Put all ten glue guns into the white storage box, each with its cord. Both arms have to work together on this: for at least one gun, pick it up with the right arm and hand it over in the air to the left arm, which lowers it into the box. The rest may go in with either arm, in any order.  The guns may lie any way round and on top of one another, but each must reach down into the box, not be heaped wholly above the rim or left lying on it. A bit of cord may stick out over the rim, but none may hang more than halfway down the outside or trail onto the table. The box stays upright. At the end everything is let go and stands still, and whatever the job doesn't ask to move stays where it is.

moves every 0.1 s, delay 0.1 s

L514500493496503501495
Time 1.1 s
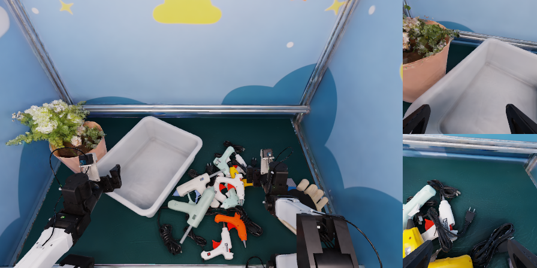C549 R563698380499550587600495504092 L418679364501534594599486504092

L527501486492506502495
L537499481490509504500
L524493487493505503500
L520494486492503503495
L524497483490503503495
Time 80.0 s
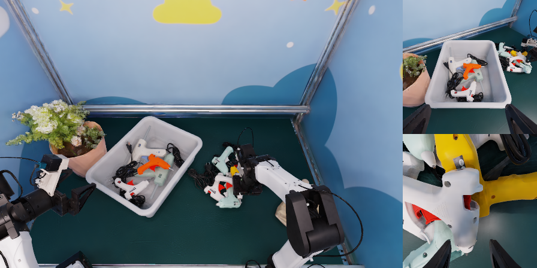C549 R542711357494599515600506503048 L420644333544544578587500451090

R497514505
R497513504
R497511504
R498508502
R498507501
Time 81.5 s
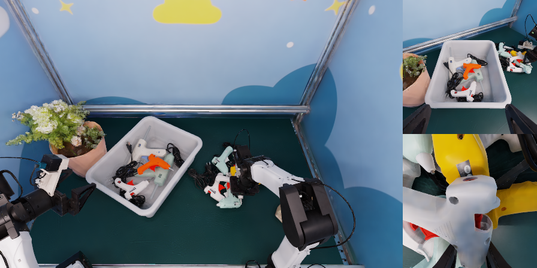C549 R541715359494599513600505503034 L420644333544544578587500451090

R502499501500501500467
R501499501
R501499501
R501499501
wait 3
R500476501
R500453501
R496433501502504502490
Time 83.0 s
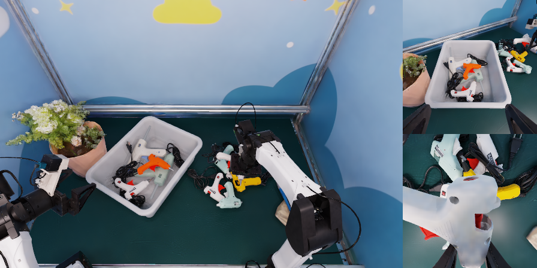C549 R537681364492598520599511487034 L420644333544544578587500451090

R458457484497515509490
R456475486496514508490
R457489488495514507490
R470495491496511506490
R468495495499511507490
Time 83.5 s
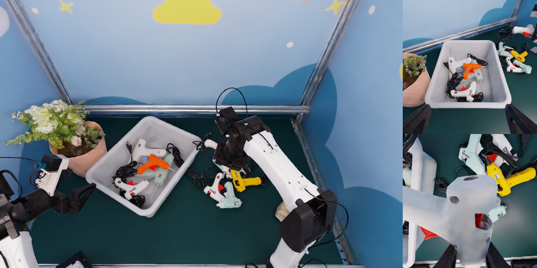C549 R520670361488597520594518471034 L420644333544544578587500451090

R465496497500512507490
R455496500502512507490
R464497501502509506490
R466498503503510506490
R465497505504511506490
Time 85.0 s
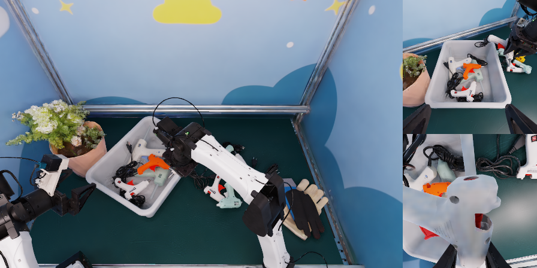C549 R480674361481594527573532440034 L420644333544544578587500451090

R468504503504508504490
R469507504504508504490
R461509506505508504490
R469507504504505503490
R471513503503503502490
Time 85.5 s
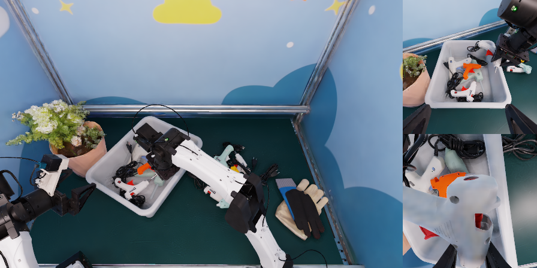C549 R465679362480593530566535433034 L420644333544544578587500451090

R474517504503501501490
R470521506504500501490
R476516504504499501490
R477520502504499501490
R477521503504499502490
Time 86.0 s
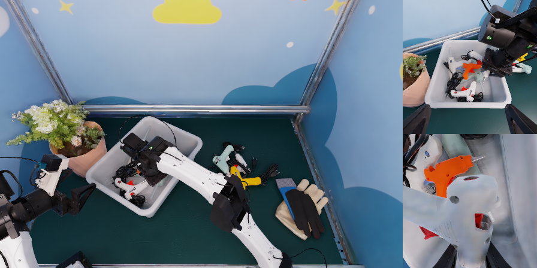C549 R455690362481594530564535432034 L420644333544544578587500451090

R475525505504499502490
R479525504503499500490
R485525503503499500490
R489517503504499501490
R492514502504499502490
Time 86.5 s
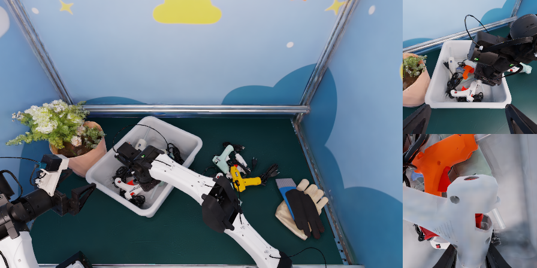C549 R449700363481593532563536432034 L420644333544544578587500451090

R494515500502498501490
R496513499
R497509499
R497510499
R498511498
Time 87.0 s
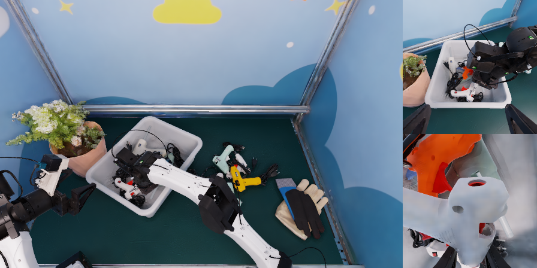C549 R448704363481592534563538432033 L420644333544544578587500451090

R498512498
R499513498
R499510498
R500509497
R500507497
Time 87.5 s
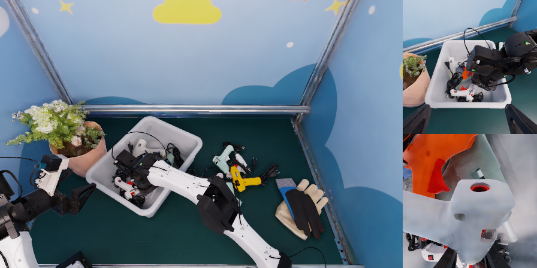C549 R447706363480592534563539433033 L420644333544544578587500451090

R501507497
R501506497
R501507497
R501506497
R501504497
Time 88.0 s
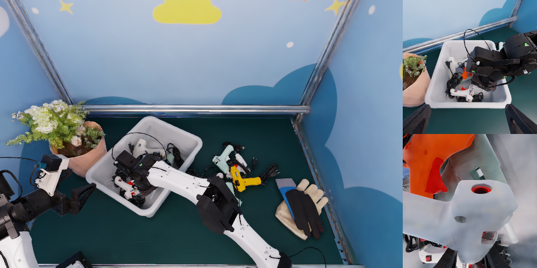C549 R446707363480592534563539433033 L420644333544544578587500451090

R501503497
R501503497
R501503497499498499516
R501503497499498499516
R501503497499498500515
R500497500
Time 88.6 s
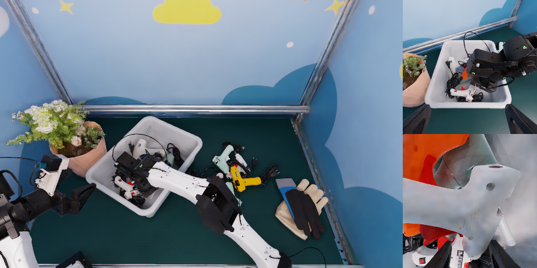C549 R447710362481593532565537434048 L420644333544544578587500451090

R499494501
R498491503
R503472495501501501500
R507453488501501500500
R521438497502502499500
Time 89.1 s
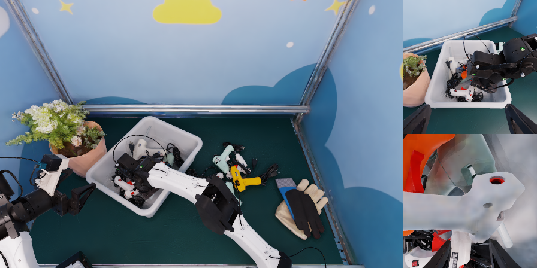C549 R448709361482593531566535434048 L420644333544544578587500451090

R534428509504503498500
R546431517505503496500
R554439524505504494500
R556455525504504492500
R551465521504503491500
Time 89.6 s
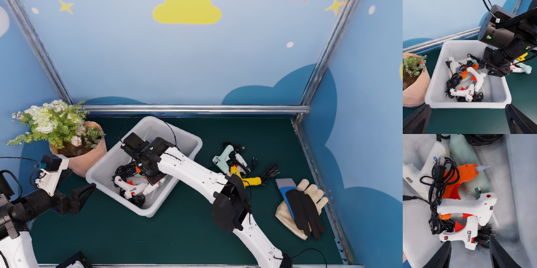C549 R460685368482592536563538433048 L420644333544544578587500451090

R546471516503501490500
R532478509503500492500
R533479511503500493500
R538482513503501493500
R544480518504501492500
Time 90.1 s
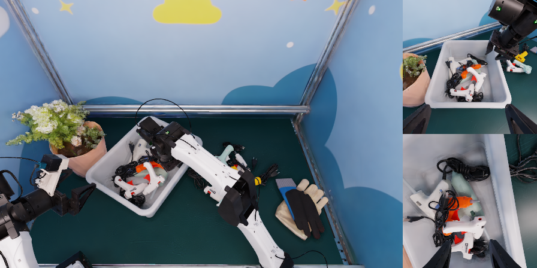C549 R472679373489593536566534433048 L420644333544544578587500451090

R537482515504502494500
R538487515504502492500
R539494514502501491500
R543497516502501489500
R534496513502501491500
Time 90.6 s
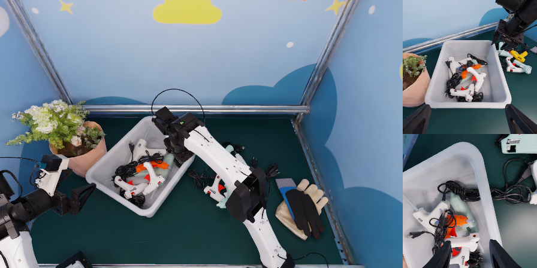C549 R484676380495592538566532432048 L420644333544544578587500451090

R537497515502502491495
R538500515501501490495
R544504516500501488500
R534501512500501491500
R535504513500502490500
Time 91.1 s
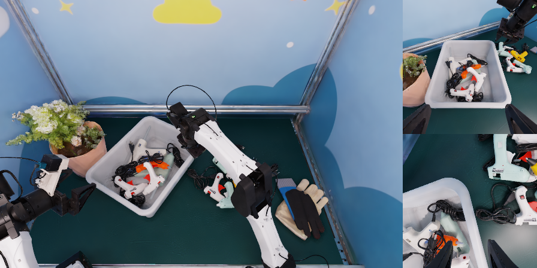C549 R499679387505593537568524430044 L420644333544544578587500451090

R535508514499501490500
R540515516498501488500
R530514511499501490500
R531518513498501489500
R530521515497501488500
